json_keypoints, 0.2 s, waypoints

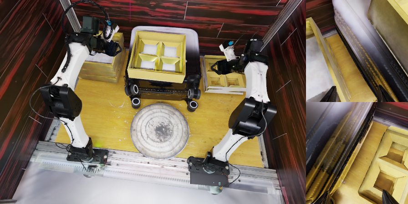R 457 -319 232, 52 42 -74, 47 -87 -16, 65. L 492 206 274, 59 -38 -71, -48 -87 7, 52. Camera -132 -25 914, 46 3 -89, 8 -100 1
{"right": {"points": [394.3, -369.9, 320.9, 437.0, -282.4, 238.8, 477.3, -356.6, 225.2]}, "left": {"points": [421.5, 251.9, 359.1, 475.0, 174.8, 276.2, 509.5, 237.3, 271.2]}}

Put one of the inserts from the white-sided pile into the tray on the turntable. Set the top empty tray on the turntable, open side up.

{"right": {"points": [398.6, -392.4, 310.9, 453.8, -310.1, 224.8, 487.3, -410.7, 215.9]}, "left": {"points": [432.2, 247.1, 354.4, 497.3, 181.0, 270.1, 521.2, 249.2, 266.2]}}
